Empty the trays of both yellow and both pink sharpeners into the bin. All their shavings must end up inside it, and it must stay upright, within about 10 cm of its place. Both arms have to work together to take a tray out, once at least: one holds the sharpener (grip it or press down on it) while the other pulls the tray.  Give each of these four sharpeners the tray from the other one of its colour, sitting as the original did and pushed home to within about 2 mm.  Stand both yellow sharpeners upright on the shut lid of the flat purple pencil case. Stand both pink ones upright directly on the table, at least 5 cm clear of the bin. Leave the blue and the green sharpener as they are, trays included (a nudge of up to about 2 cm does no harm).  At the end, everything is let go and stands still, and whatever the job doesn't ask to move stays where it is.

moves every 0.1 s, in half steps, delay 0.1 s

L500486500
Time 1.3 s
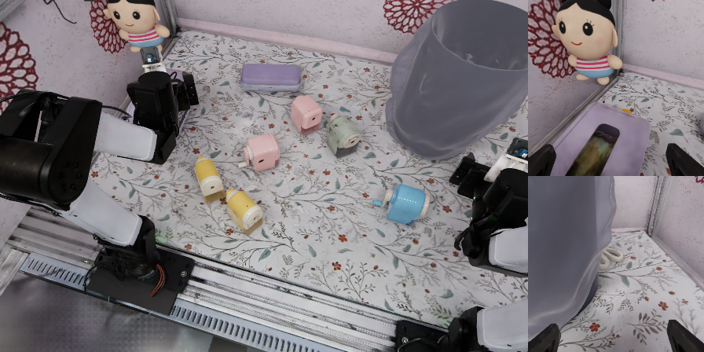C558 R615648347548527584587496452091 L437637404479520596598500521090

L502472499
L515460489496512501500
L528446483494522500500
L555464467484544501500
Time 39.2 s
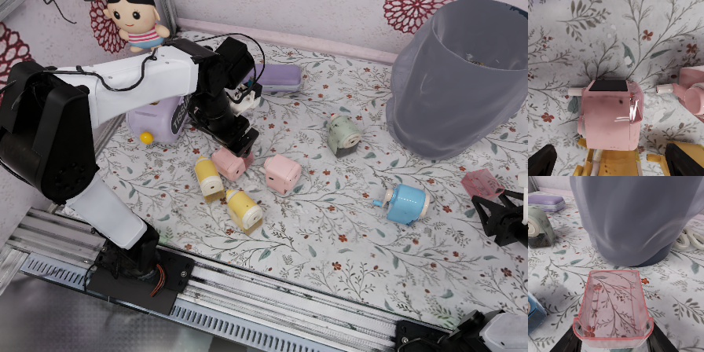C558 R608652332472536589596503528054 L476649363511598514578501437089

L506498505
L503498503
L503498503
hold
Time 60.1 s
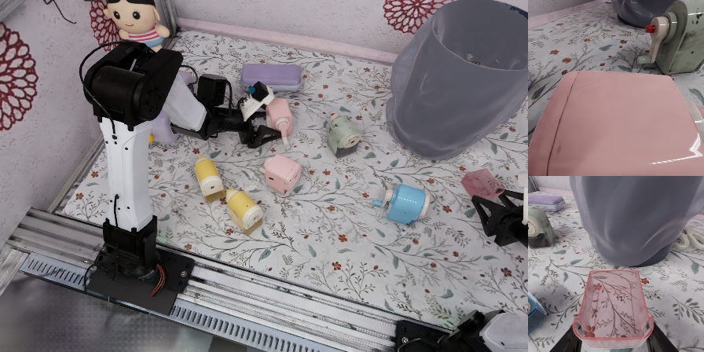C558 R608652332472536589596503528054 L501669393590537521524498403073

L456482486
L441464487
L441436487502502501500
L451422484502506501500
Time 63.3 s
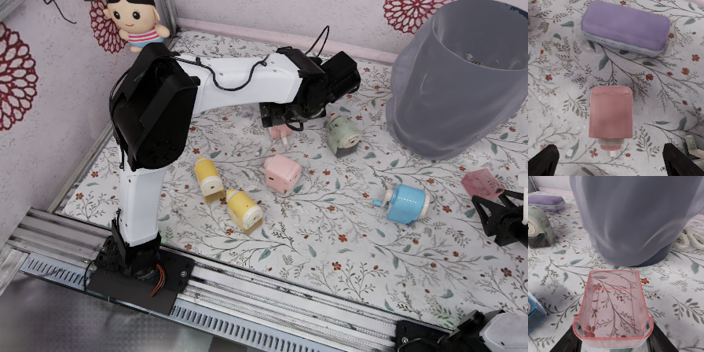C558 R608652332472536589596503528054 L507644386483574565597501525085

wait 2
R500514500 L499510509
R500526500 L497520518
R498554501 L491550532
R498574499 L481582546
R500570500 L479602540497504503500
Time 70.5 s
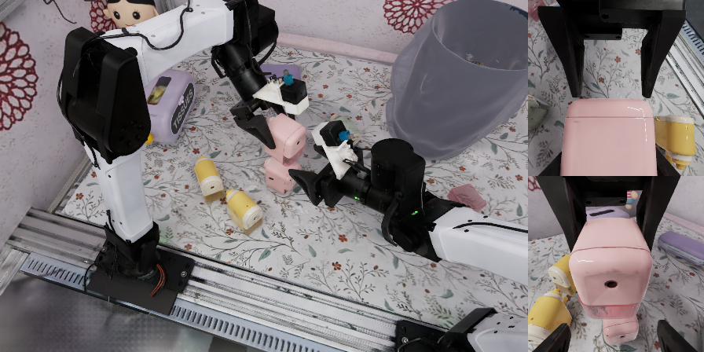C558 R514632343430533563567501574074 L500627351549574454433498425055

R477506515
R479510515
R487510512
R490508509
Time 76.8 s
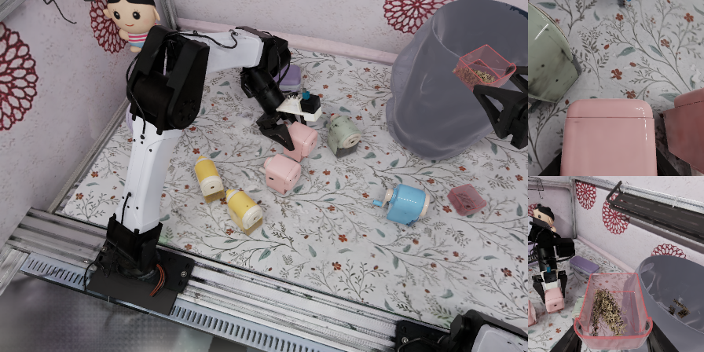C558 R582584345460521589588482543054 L512660373554574459443496418055

R567406603558492443490 L501520516
R560402620568490429490 L500516513
R555402623579490415490 L497516511
R550402621584492405490 L497516511
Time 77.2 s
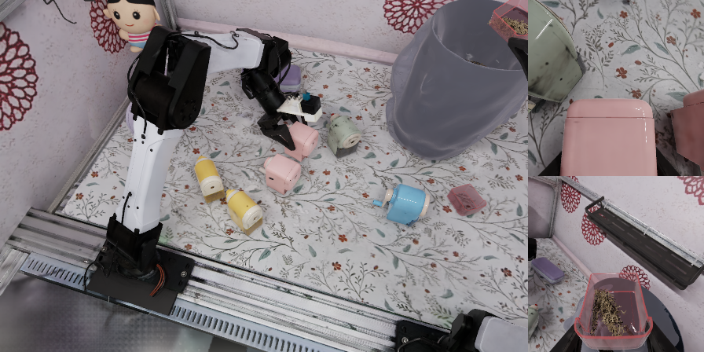C558 R595575362463511592580453537054 L512661374555574460443498418055

R536416596588500391490 L497516509501498502529
R523430576589508381490 L498510507501498502529
R512448561589516374490 L499508504502500501524
R514454559589522372490 L499508502
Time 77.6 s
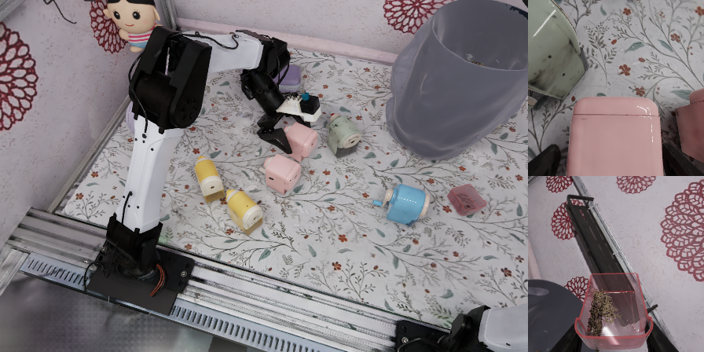C558 R601568377463495593545411513054 L512662375556573461444498417082

R518460559587526373490 L498494501
R519464557585528376490 L498480499
R517464549577526391490 L493446496
R514466540569522404490 L489412493
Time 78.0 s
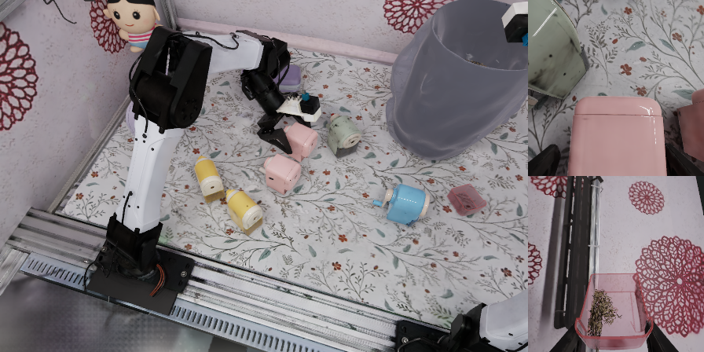C558 R602567385464481591487404475054 L512662375555573460444498417082

R509468529553518427490 L474376477
R504470520542514445490 L455350457
R499476511527508467490 L435360432
R499482509518504482490 L422386417
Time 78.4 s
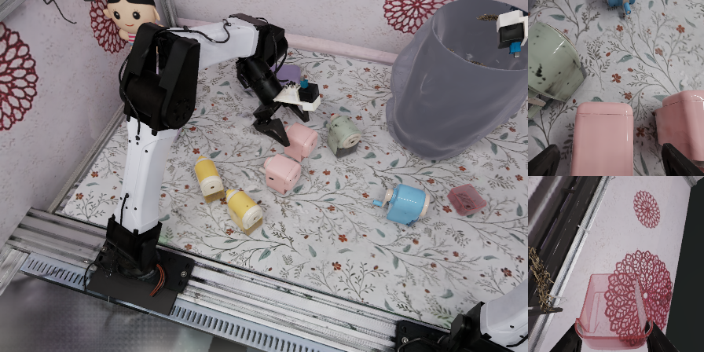C558 R603566389463473589454422457054 L509649373555573460445497417082

R501490510510502491490 L418454410
R502494512507500496490 L422502415
R500496508499498504490 L443520438
R499498504493496512490 L464514465508504498500
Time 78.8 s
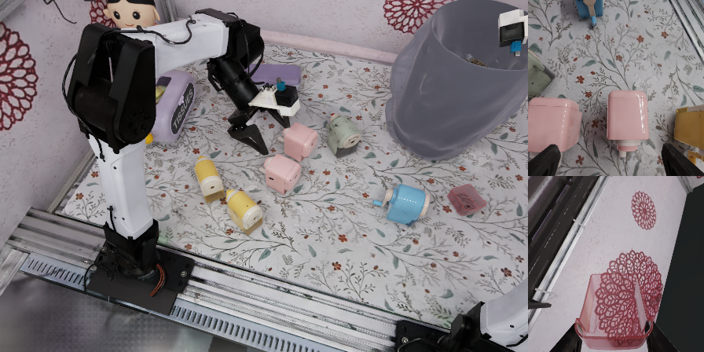C558 R603564389462471588449427454054 L497643359554573458446492416082

R494500494481492535490 L487494491515504493500
R490500482467488556490 L494486500515504493500
R485500465449482585490 L499480502515504495500
R480494450435478608490 L498480501513504496500
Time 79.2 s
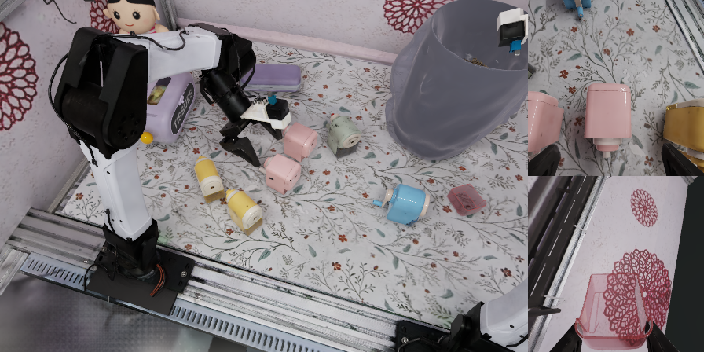C558 R603565388463473589462417459054 L494646356554573458446492416082

R477490440425474625490 L496480499511504496500
R481498439417472638490 L495480497510504497500
R482516441409470645490 L495484497508504498500
R479534439403470649490 L495492497
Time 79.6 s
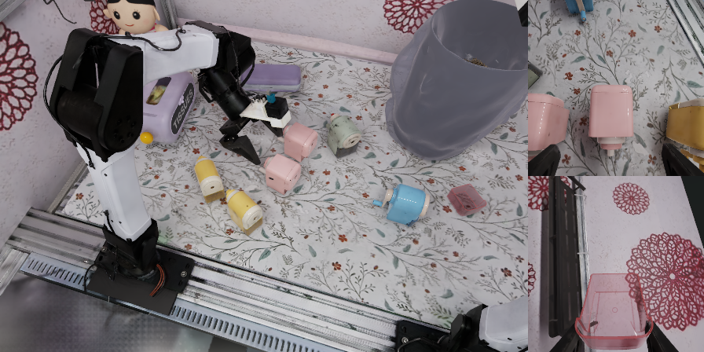C558 R599559379464481591515402485054 L494644356556573461445497416082

R470560417399480642490 L497500497
R457576394399488635490 L497502497
R441592368400496625490 L498502499
R435598355402500618490
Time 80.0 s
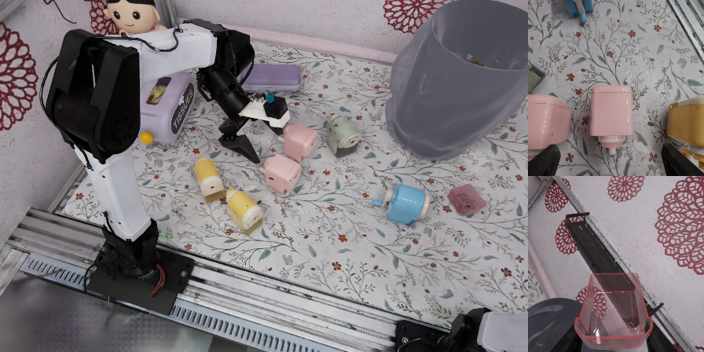C558 R596564367463498593569432525054 L494643356556573461444499417083

R430620360411498598490
R429640371419496583490
R426658389433490562490
R425660399447486546490
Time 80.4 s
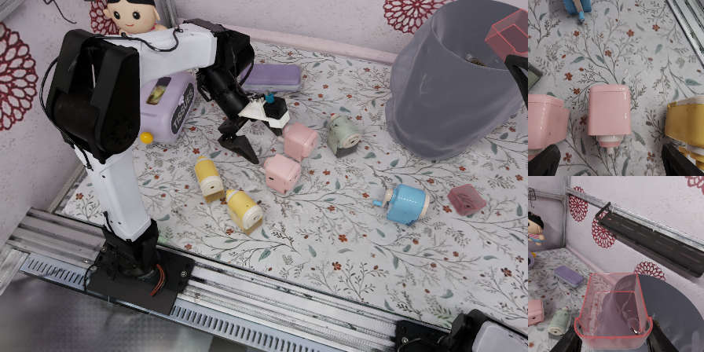C558 R586578345461515591588478542054 L493643356555574461444498417083

R424654408463482528490
R421644413474478516490
R426626422484476509490
R431610431489476505490
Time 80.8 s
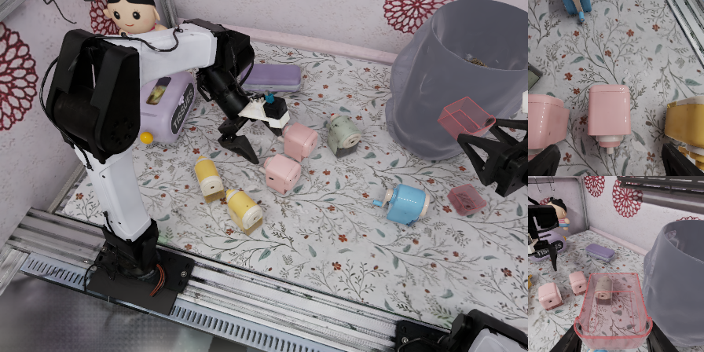C558 R576603331453526584587498549054 L493643356555574461444498417083

R447578449495480504490
R459554462497484503490
R475524479499488502490
R484514488497492503490
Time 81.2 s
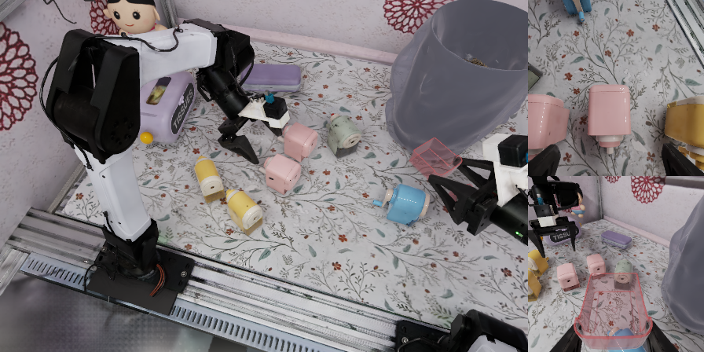C558 R569615324448528580584498555054 L493643356555574461444498417083

R487508491497492505490
R487508491497494505490
R487508491495494506490
R487506491497494505490
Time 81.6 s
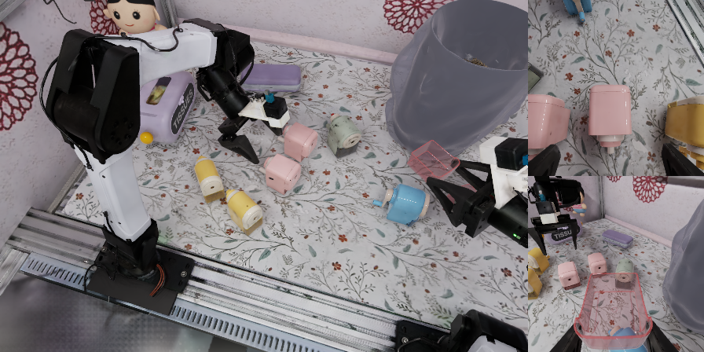C558 R568616324447528580583498555054 L493643356555574461444498417083

R489506493497494505490
R494504494497496505490
R496504495
hold
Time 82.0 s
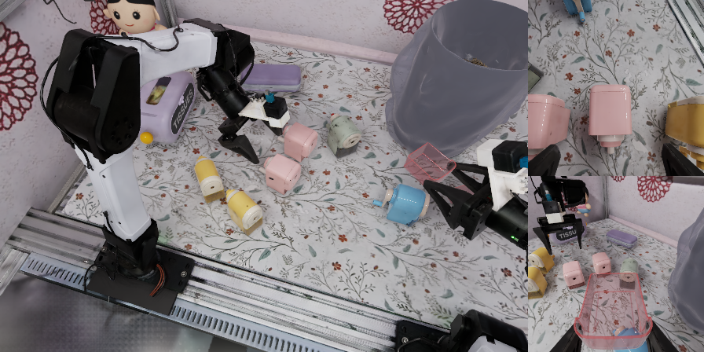C558 R567616323445528578582499558054 L494643356555574461444498417083

hold
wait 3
L509512495
L516522491
L532552482500498500500
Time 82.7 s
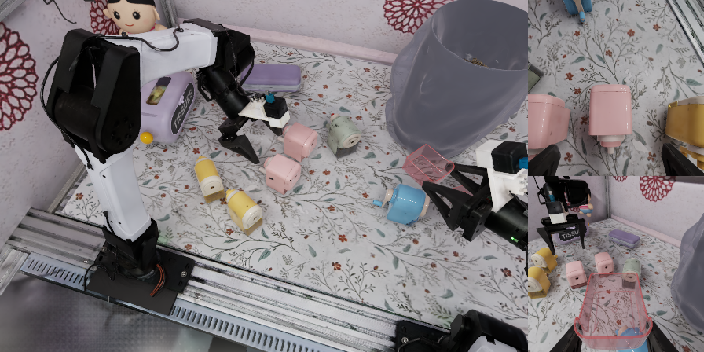C558 R566616323444528578581500558054 L494643356555574461444498417083

L545580469498496501500
L542594473
L534590488500494500500
L523568506503492497500
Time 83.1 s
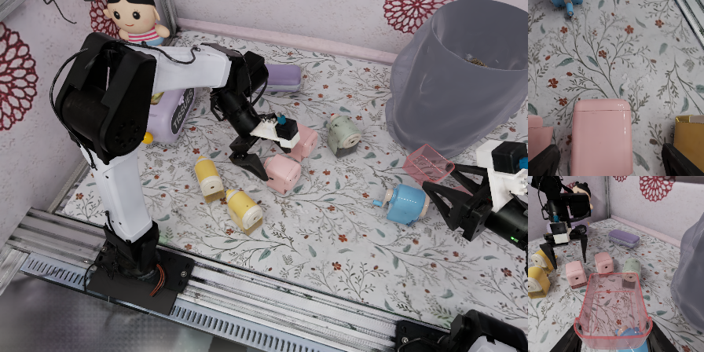C558 R566616323444528578581500558054 L499654351553574459443496418083

L513552509505494496500
L508530506505496496500
L505518503
L502512499502498499494
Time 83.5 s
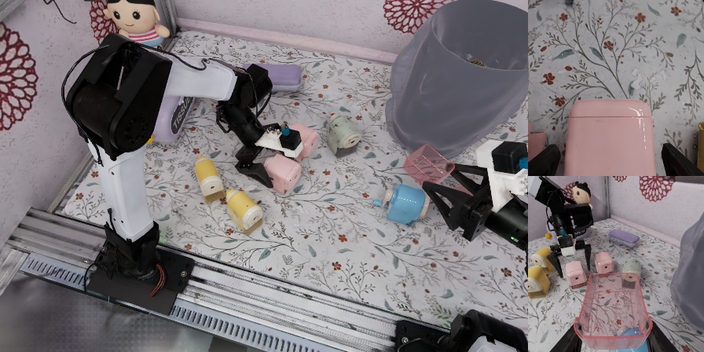C558 R567616323444528578581500558054 L501661352555574462445498416083

L501512496500498500494
L498512492498498501486
L498512492496498501489
R489504504 L496510493498498501460
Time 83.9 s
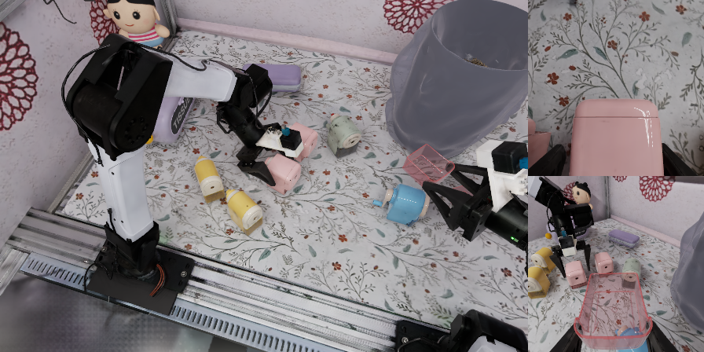C558 R567616323444528578581500558054 L501662352556574463446499416070

R478510505499498498490 L499504496498500501462
R451522511498494499490 L499502498500500500475
R431530519499492496490 L499502498500500500475
R410538528499492496490 L498490499500500500475
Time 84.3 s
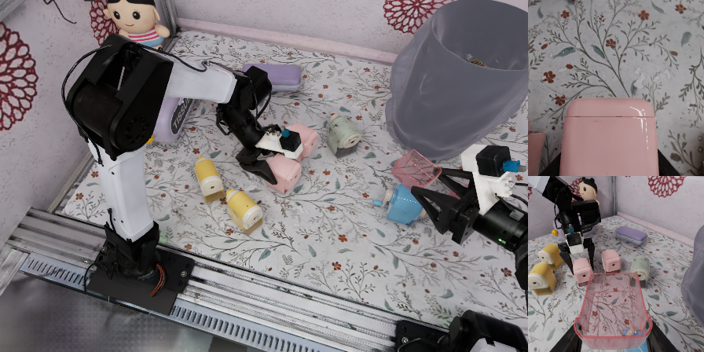C558 R560620322439530574578502563054 L501662352556574462446498416055

R407538537501498498490 L496478501
R406536548503502497490 L496444499500504500490
R408534555506506498490 L497410497500506500490
R415520557511508501490 L500364494502514499490
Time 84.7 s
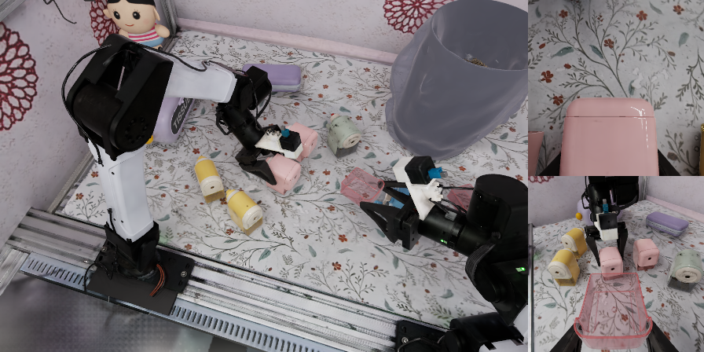C558 R541632323431538561568505574054 L500661351555574461446496416055

R420506558516508504490 L502330493505522496490
R437480559519510507490 L498328486505526494490
R449458558522510510490 L487346472499526498490
R461442558521510513490 L480388462496522501490
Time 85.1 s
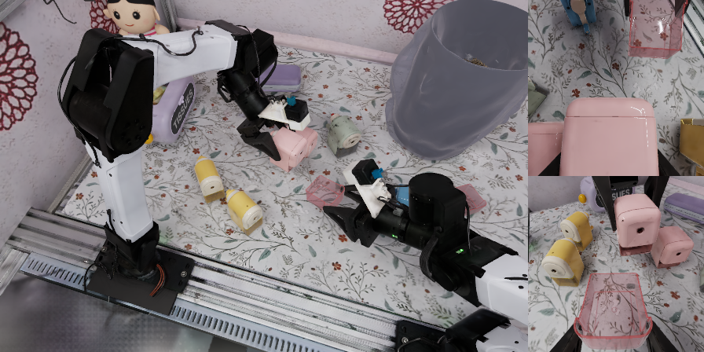C558 R528642327431544557566506575054 L503641355554574460440500420055

R463434557521508513490 L480418462494518502490
R474438546518506511490 L482450470494512502490
R482450531516506510490 L487464479496510501490
R488458522513504509490 L493472485499506498490
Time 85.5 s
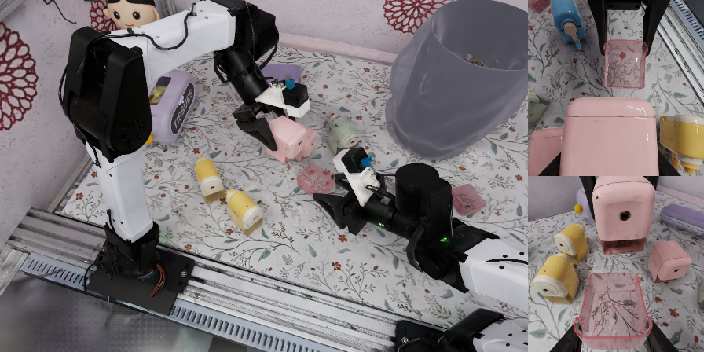C558 R524639332431541560567505574054 L501631352550574455436497424055

R489462518512504507490 L497474490501506498490
R491466517510504505490 L498478494501504498490
R491466517510504505490 L498478494503504497490
R490468516510502505490 L501480496
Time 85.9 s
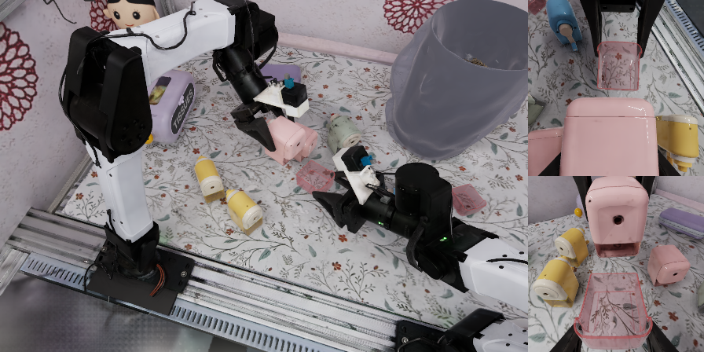C558 R524638333431539561568504574054 L500630351549574454435496424055

R493478512507502504490 L501486496
R497492505 L499488496
L499492498
L500492500
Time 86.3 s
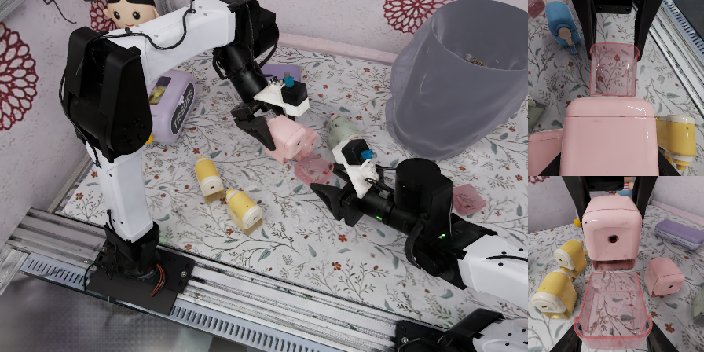C558 R523634334431535563568502573054 L500629351549574453434496425055

L500492500
L500492500
L500494500
hold
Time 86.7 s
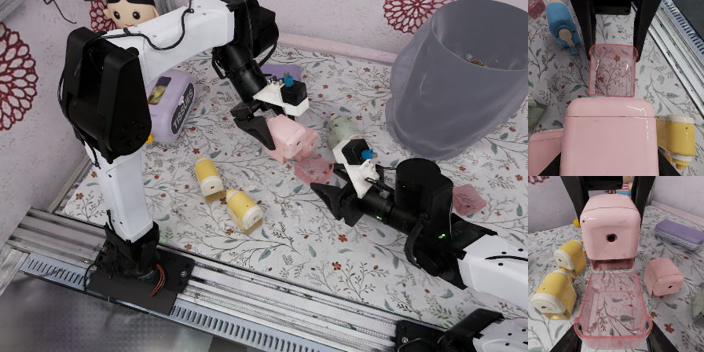C558 R523634334431535564568502573054 L500628351549574454434497425055

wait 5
R495502504501500498490
R490504507505500494490
R487500512505500494490
R487488519505502496490
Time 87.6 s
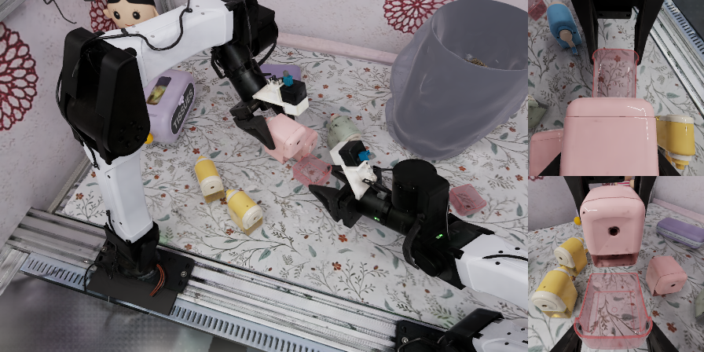C558 R522636334431536563568503573054 L500628350549574454434498425055

R487474521508502500490
R487472519509500501490
R491478513507500502490
R493480511507500502490
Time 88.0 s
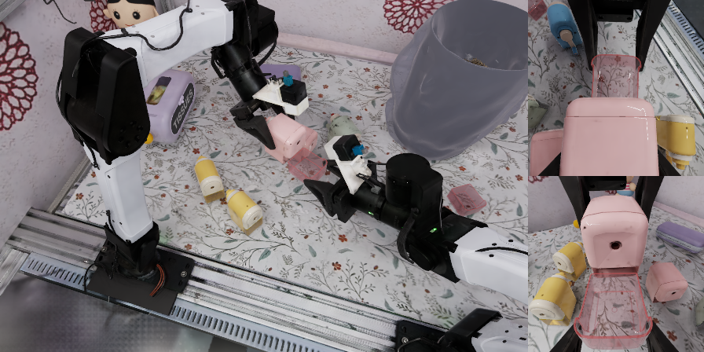C558 R520634336431535564568501573054 L500628351549574454434498425055

R494476508507500502490
R496474507507500504490
R498476507507500502490
R500482506507500502490
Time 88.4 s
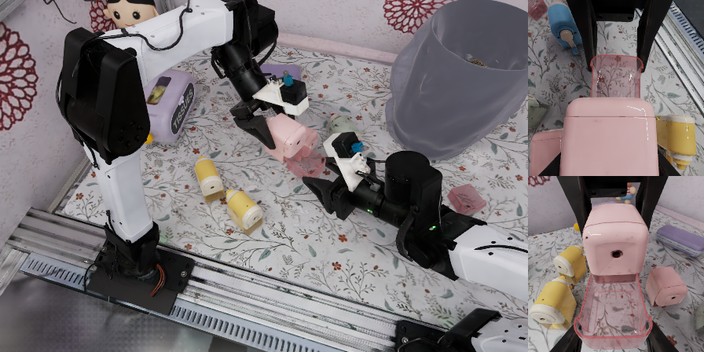C558 R519632337431534564568501573054 L500628351549574455434498425055

R500482506507500502490
R499484504507500502490
R500484506
R500486506
R499488504
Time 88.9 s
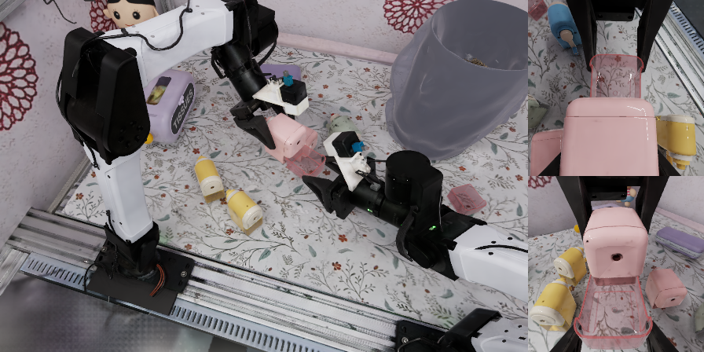C558 R519632337431533564568501573054 L500628351549574455434498425055

R499490504
R499490502
R499490502
R499492502
R501490502
R499492502
R499492502
R499492502
R499492502
R498492501
R498492501
R499492502
R501494502
R498492507
R497490511502496501490
R493492512503496503490
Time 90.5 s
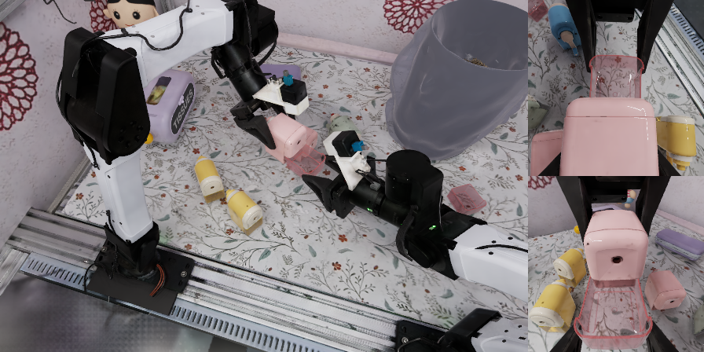C558 R519631337431533564568500573054 L501627351550574454434498425055

R490494516506496505490
R486502515507498508490 L496504501
R484508515509496510490 L496504501
R480510517509498510490
